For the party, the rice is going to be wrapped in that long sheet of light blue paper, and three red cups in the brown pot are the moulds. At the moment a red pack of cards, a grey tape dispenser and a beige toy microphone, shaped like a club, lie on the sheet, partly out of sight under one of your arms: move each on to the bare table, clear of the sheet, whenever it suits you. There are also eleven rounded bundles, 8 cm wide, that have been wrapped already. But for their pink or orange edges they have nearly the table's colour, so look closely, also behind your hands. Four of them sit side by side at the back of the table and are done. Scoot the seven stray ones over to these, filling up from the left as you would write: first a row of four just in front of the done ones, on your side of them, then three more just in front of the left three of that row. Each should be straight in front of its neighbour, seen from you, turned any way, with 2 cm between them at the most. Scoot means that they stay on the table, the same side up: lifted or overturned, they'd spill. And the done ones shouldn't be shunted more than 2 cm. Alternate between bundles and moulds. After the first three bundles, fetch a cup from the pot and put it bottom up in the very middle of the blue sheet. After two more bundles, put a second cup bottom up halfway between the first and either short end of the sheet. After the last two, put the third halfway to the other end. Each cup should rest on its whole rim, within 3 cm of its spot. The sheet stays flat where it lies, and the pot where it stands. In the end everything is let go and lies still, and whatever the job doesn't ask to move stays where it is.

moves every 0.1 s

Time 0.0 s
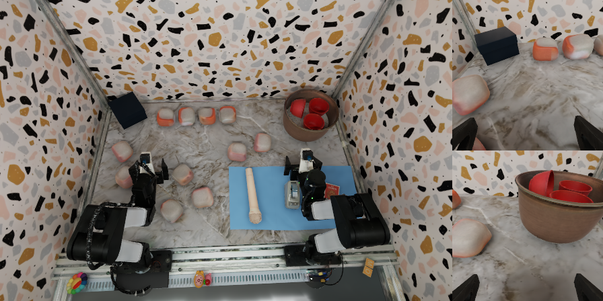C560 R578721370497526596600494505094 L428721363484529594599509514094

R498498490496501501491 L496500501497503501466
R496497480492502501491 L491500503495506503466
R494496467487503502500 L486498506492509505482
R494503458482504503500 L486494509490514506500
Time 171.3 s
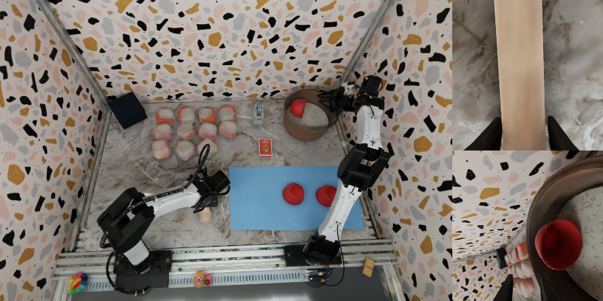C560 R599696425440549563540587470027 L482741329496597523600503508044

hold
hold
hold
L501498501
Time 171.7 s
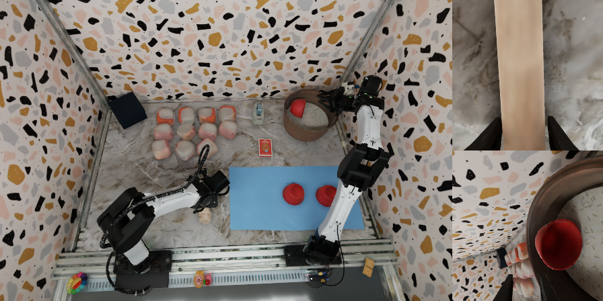C560 R599696425440549563540587470027 L482742329497597523600501508044

L501498501
L500498501
L500498500
L500498500
L500498500
L501498501
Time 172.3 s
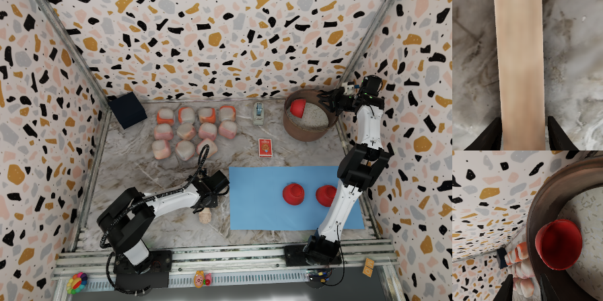C560 R599696425440549563540587470027 L482742329497597522600501508044

R498508502499500500515 L501497501501499500540
R496517504499499500515 L500498501501499500540
R495525505498499499508 L500498500500500500534
R493534506497499499500 L500499500500500500512
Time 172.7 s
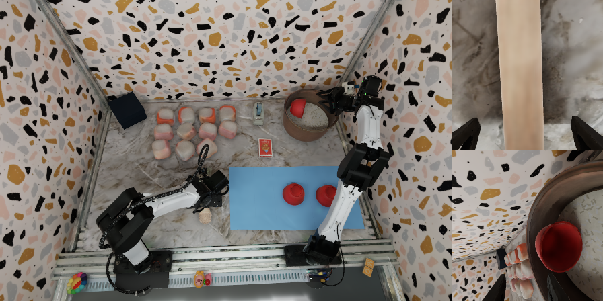C560 R599697426440549563540587471041 L482741329498597523600501508091

R486537511496499499500 L500494499500500500506
R480537517496500499500 L500488498
R477537520497500500500 L500477497
R478539521496501501500 L501467496
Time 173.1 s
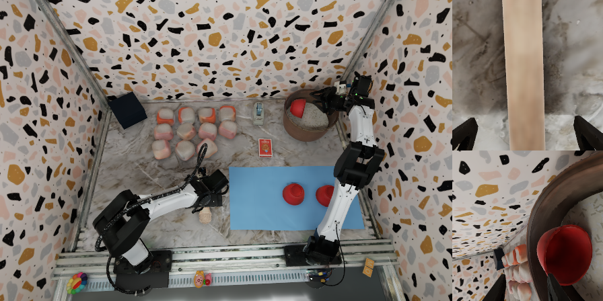C560 R592700430439549563542587473041 L482737329498597523600500508094

R484539518495502501500 L501461496
R489537516495502501500 L499460494
R494532512495502501500 L497463492
R497526509496502500500 L497468491498500503500
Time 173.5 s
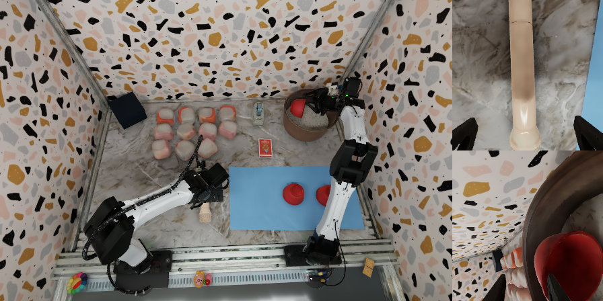C560 R588706433439550562541586471041 L483725329500597525600498509094

R498520508497502500500 L497473491499501503500
R498517507 L497478492
R497517507 L497482494
R497517506 L498486496
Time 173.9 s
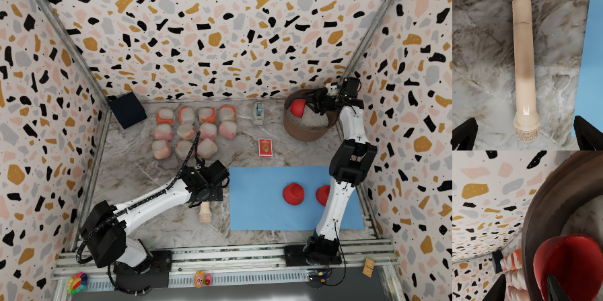C560 R588706433440550562541586471041 L483718327500597524600498508094

R497518505497501500500 L499488499502502501500
R498519505497501500500 L500489500503503500500
R498519505497501500500 L502488502505505499500
R498519506497501500500 L503488504505506498500
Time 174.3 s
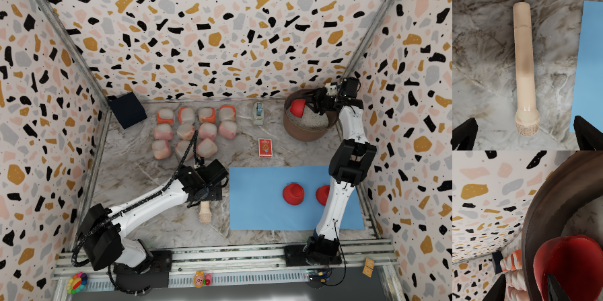C560 R588707434440550562541586471041 L482715327501596526600497506094

R498517505 L503489505506506498500
R498512503 L504492505505505499500
R500505502 L503496504504504500500
R500503501 L502499503502503501500
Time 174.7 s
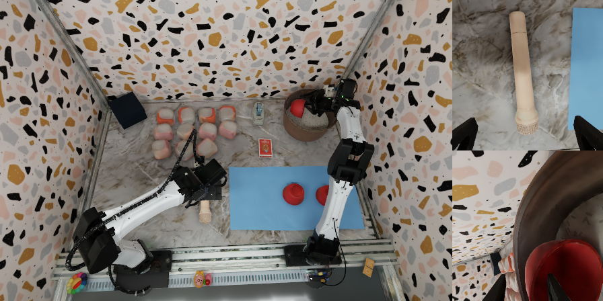C560 R587710435440551562541586469041 L483713328504595529600495502094

R500503501 L502500503502502501500
R500504500 L502500503
R499504500 L502500503
R499504500 L502500502
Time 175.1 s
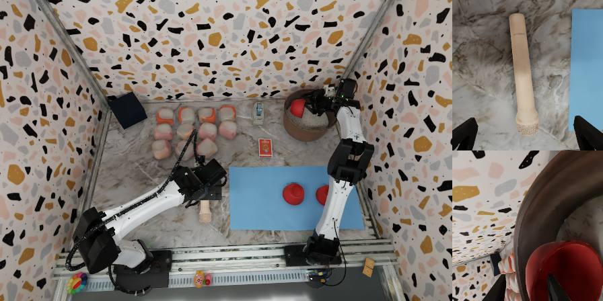C560 R587710435440551562541586469041 L483712328504595530600495502094

R499503500 L502500501
R500502500 L502501501
hold
hold
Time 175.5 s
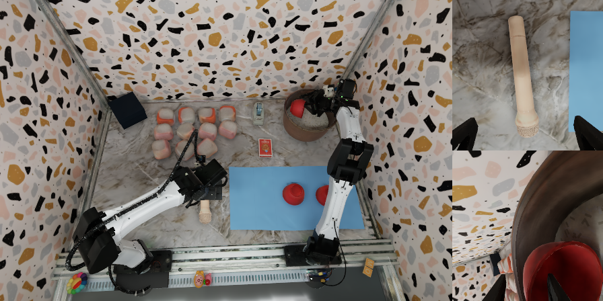C560 R587711435440551562541586468041 L483712329504595531600495501094

hold
hold
R500499499500500500494
R500499499500500500494
R500499499500500500488
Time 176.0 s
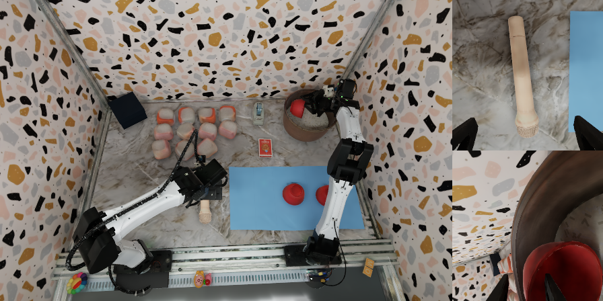C560 R587711435440551562541586468034 L483712329504595531600496501094

R500499499500500500488
R500499499500500500488
R500499499500500500488
R500499499500500500488
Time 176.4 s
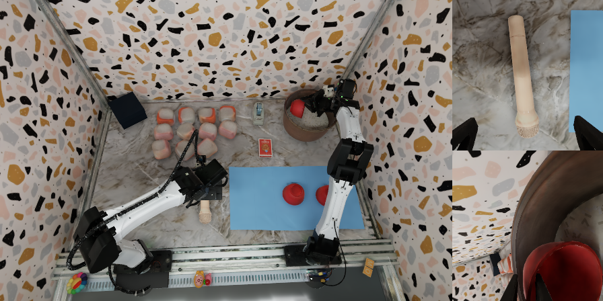C560 R587711435440551562541586468015 L483713329504595531600496501094

R500499500500500500490
R500499499500500500492
R500499500500500500494
R501500500500500499495
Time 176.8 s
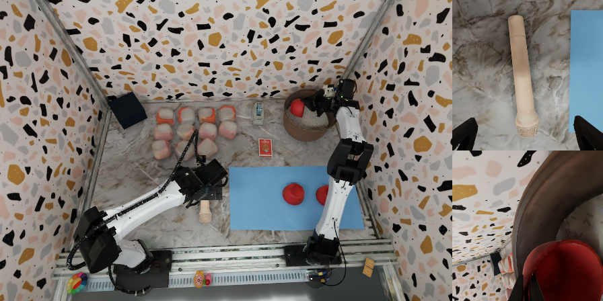C560 R587711435440551561541586469007 L483713329504595531600496501094

R501500500500500499495
R501500500500500499495
R504487498500500499504 L502497503503503498500
R507475496 L503495506505506496500
R508461495502500500500 L504493508508509494500
R508456493504499500500 L502491509510510493500
